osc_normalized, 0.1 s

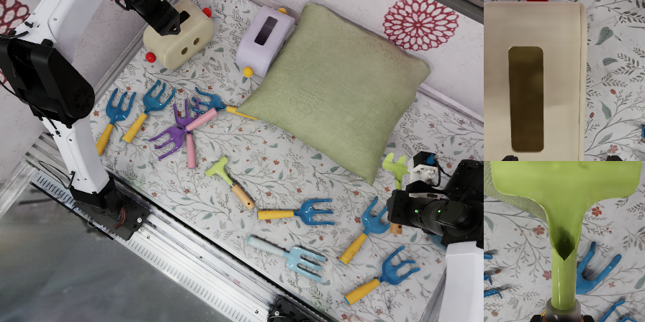R 366 -295 160, 20 2 -98, 35 -93 6, 23. L 474 415 159, 31 -9 -95, -25 -97 1, 55. Camera 159 -10 756, 17 11 -98, 53 -85 0

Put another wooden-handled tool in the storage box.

[0.051, -0.162, -0.020, 0.001, 0.002, -0.070, 1.00, 0.000, 0.000, 0.000, 0.000, 0.000, 0.000, -0.28]
